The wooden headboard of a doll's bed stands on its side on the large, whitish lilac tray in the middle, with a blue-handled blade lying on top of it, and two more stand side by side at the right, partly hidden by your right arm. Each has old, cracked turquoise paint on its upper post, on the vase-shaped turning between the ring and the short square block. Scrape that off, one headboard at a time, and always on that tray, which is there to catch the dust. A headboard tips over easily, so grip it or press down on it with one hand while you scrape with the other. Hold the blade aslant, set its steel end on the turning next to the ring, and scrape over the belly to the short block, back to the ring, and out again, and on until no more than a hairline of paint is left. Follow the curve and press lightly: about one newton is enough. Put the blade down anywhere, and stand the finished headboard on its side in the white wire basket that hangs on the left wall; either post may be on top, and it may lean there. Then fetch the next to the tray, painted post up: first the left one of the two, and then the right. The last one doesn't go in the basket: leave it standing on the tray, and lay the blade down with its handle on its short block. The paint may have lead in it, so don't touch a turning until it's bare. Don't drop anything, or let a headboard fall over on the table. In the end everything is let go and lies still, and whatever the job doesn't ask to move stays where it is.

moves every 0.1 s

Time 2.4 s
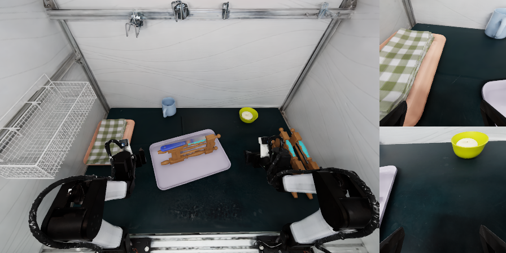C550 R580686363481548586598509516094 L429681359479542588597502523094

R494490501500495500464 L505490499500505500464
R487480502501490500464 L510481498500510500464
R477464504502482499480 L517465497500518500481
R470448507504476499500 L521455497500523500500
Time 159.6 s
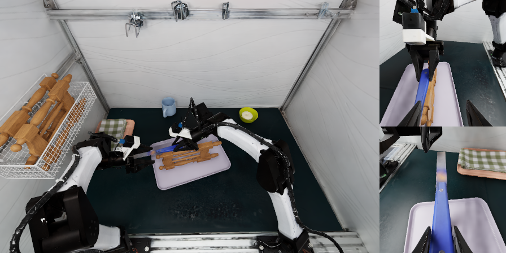C550 R482658348417552480477501597027 L465643330594522524524501403057

R500510499
R500511498
R501514497500501497500
R501517497500501496500
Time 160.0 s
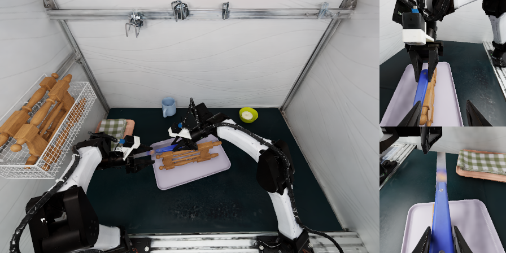C550 R482659348417551480477499597027 L465643330594522524524501403057

R501519496500501496500
R502515498500501496500
R503513500500502496500
R503511501500502496500
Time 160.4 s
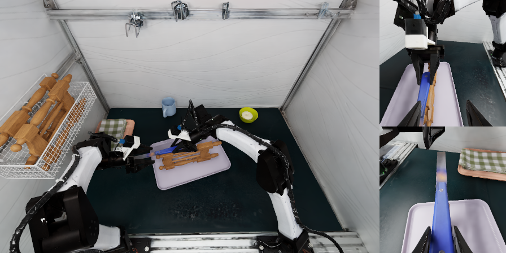C550 R481660347417552480476500597027 L465643330594522524524501403057

R503511501500502496500
R504511501500502496500
R504511501500502496500
R503510500500502496500
R503507500
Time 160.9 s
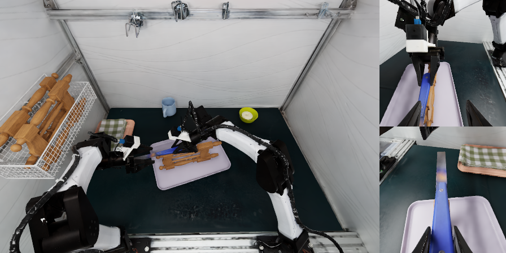C550 R482662347418554481477500597027 L465643330594522524524501403057

R501503500
hold
hold
R501501499500500500532
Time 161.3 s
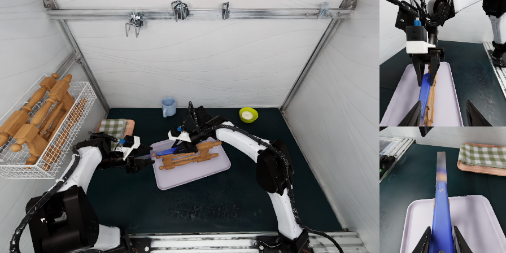C550 R482663347418554481477500597032 L465643330594522524524501403057

R501501499500500500532
R501499499500500500521
R499495500
R499495500
R499495500
R499495500
R500495501
R500495501
R500495501
R510489503
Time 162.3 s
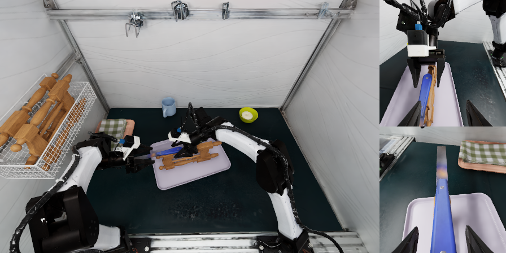C550 R482664347419555481478501597058 L465643330594522524524501403057

R521482506
R532476506
R538471505
R537469502
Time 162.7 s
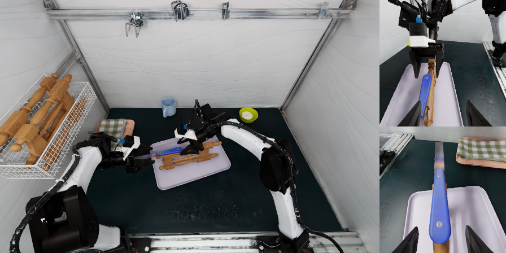C550 R490662350419556482479501598058 L465643330594522524524501403057

R528471497500498503500
R522477493499497502500
R519482492498497502500
R517485491498497502500
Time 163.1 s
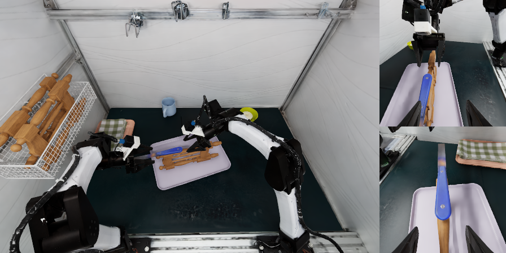C550 R497658350419556481478500598058 L465643330594522524524501403057

R517484493
R515483493
R513484492
R512486492
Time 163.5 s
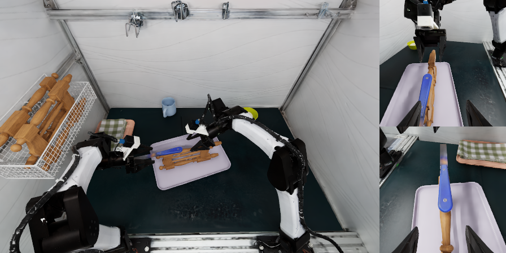C550 R500655350419556481477499597058 L465643330594522524524501403057

R513488493
R512490493
R509491493
R507492493
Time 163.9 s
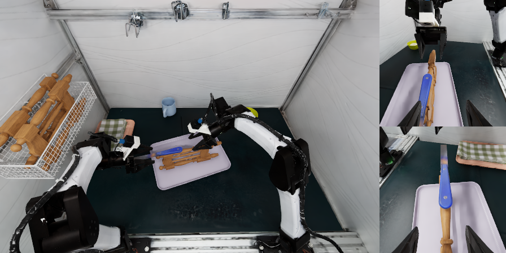C550 R502654350419555482477499597058 L465643330594522524524501403057

R505493493
R505493493
R504493494
R504494494
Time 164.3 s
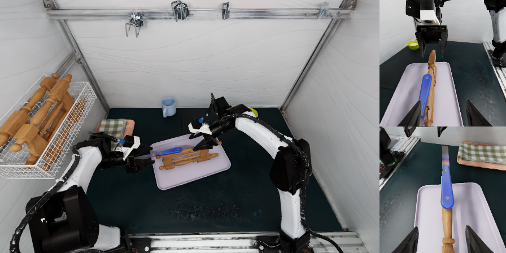C550 R503653349418555481477499597058 L465643330594522524525501403057

R503496496
R502500497
R501502499
R500503500
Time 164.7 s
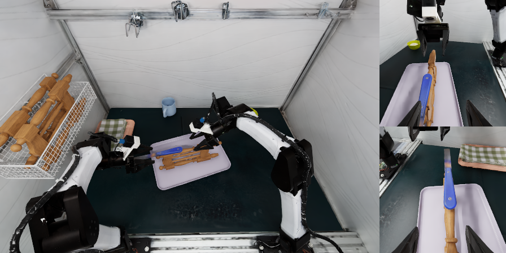C550 R503652348418554480476500597058 L465643330594522524524501403057

R500502500
R500502501
R499502501
hold
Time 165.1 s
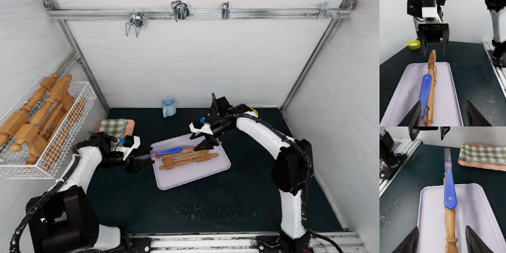C550 R503652348418554480476500597058 L465643330594522524524501403057

hold
hold
hold
hold
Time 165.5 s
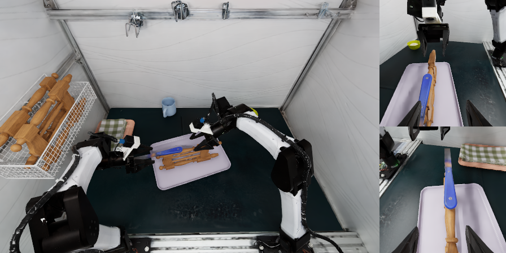C550 R503652348418554480476500597058 L465643330594522524524501403057

hold
hold
hold
hold
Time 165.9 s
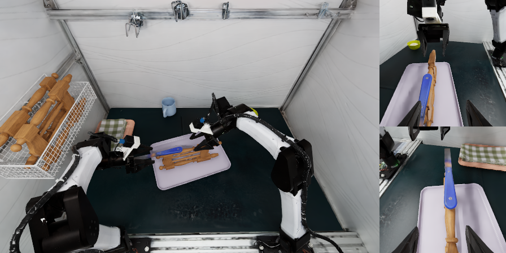C550 R503652348418554480476500597058 L465643330594522524525501403057

done
